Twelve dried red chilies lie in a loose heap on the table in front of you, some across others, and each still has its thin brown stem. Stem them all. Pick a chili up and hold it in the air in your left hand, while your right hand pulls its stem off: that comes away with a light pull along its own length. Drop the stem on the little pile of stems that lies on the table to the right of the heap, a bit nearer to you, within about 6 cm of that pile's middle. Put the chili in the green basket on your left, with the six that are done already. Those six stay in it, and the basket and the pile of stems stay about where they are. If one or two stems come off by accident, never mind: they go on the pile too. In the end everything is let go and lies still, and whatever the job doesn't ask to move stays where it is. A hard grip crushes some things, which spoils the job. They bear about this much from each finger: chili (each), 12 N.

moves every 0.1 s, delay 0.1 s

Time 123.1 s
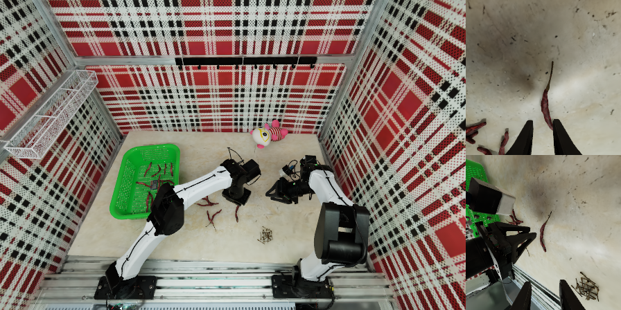C550 R535690356431571513570570488026 L505711360506600505587498450019

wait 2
L500504500499498501500
L501509499497495501500
L500515498496496503500
L499520496496497504500
L497519495496499504500
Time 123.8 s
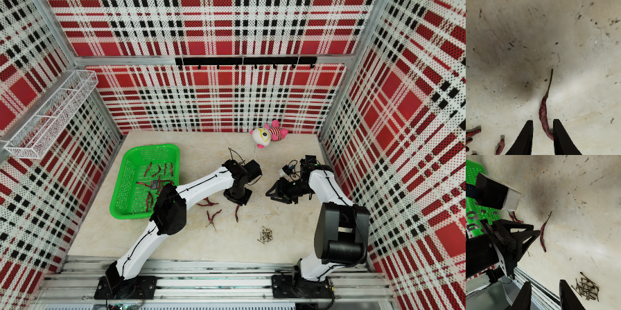C550 R535690356431571513570570488026 L506714361505600505588498453019

L497516495496499503500
L498510496497500502500
L498507496497500502500
L499504496
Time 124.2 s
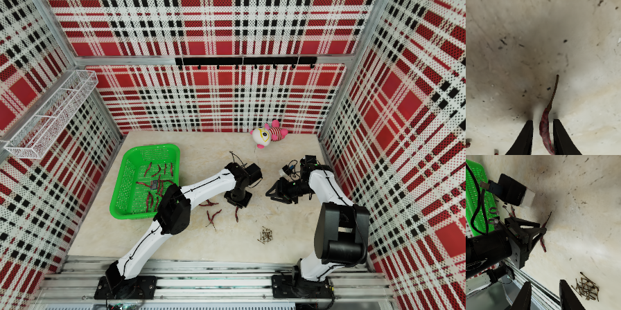C550 R535690356431571513570570488026 L506719360502600503589499454019

L498502496
L497501495
L497500495
L497500495
L497500495
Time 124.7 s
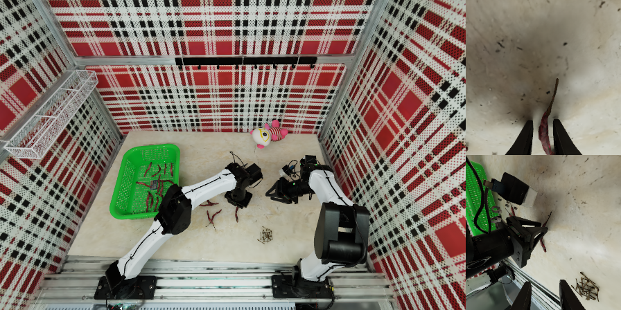C550 R535690356431571513570570488026 L506720361502600503589499454019

L498500496
L499500497
L500500498
hold
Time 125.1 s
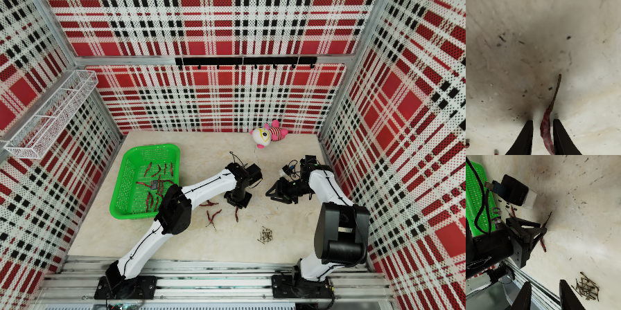C550 R535690356431571513570570488026 L505719360501600502589500454019

hold
hold
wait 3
L500500500501500500488
L500500500500500500488
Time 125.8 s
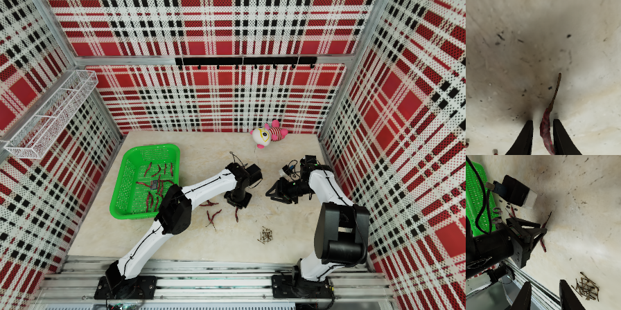C550 R535690356431571513570570488026 L505720360501600501589500454013

L500500500500500500495
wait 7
L500493500
L500485500
R489499501501500502500 L498471500500499498500
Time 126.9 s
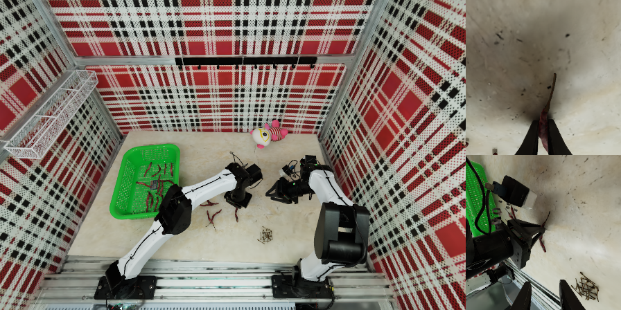C550 R535690356431571513570570488026 L506718360501600501589500454008

R478498501501501503500 L496461499499499497500
R459497502503501505500 L483452495494495487500
R444496501503502508500 L475441493491491476500
R430494504504503511500 L459441492489488467500
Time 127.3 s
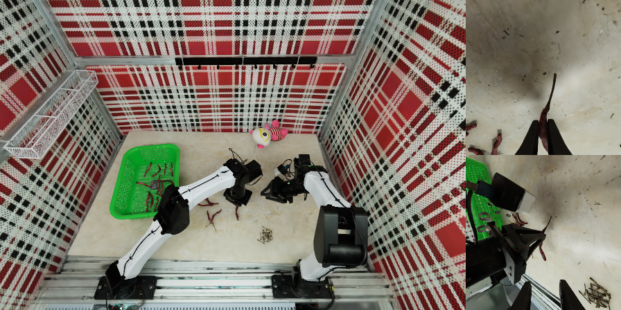C550 R525690356429570513569572490026 L501712356505600493590493456008

R423492509505505513500 L459440500492485458500
R424490513506506513500 L464453501494487456500
R429489515507508513500 L470465499495489458500
R441489518507509511500 L480474498496493462500
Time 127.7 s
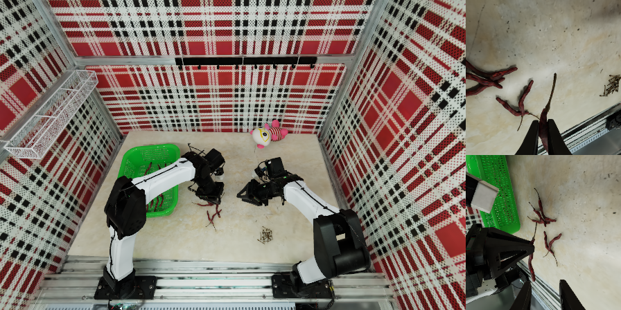C550 R501688355423562514562578492026 L481699354539591486589459479008

R450492517506508510500 L484475498498495465500
R463496516504507508500 L491474499500498471500
R472500513503506506500 L493474499502499475500
R483501510503505504500 L500476501504501482500
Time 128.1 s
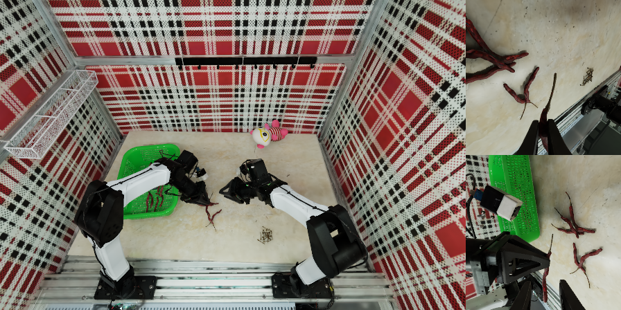C550 R488686357419556519555583493026 L474698353559579484579439490008

R491501508503504502500 L503480500505502487500
R496503506502502501500 L505483500505503491500
R498505504 L504485500505503493500
R498505502 L502486499505502494500
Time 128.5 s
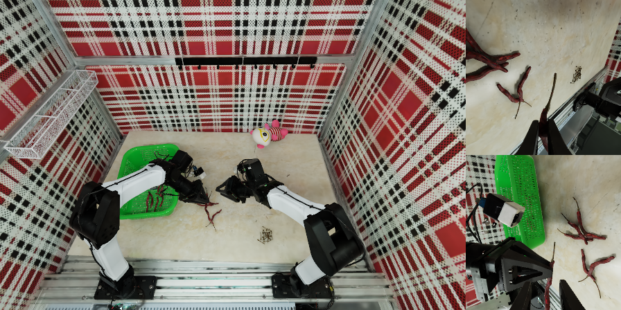C550 R485685359419554522553584492026 L474696353565574484574433491008

R498505502 L502487500505502495500
R498504502 L501488500504501495500
R499504500 L501492501503501497500
R499504499 L500497501
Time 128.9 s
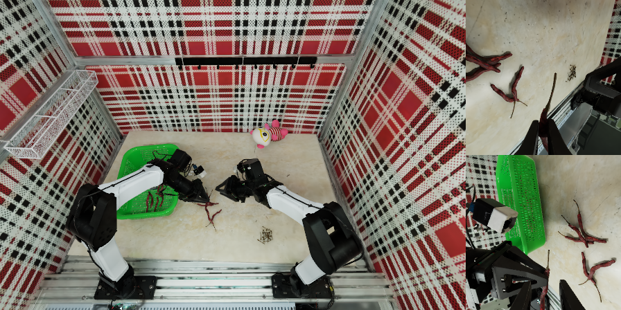C550 R485685360418553523553585493026 L475692353568572486570430487008

R499503498
R500501499 L499502500
hold
L499502500
